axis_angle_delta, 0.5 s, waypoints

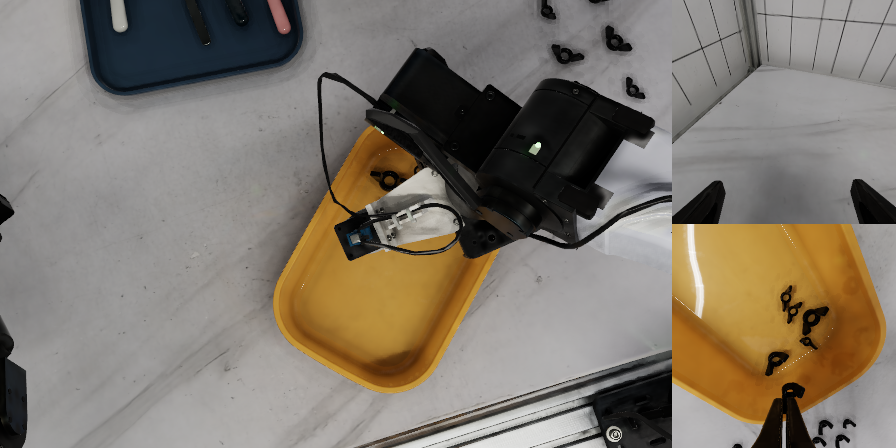R 251 -123 106, 14 3 -99, 98 12 14, 5. L 395 349 99, 89 33 -32, 35 -94 3, 91. Camera 156 8 772, 14 -3 -99, -29 -96 -1

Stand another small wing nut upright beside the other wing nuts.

right position: -4.4 -14.3 -2.3; rotation: -0.01 0.08 -1.00 27.6; gripper: 0.0
left rotation: 0.26 -0.92 0.28 0.1; gripper: 9.2
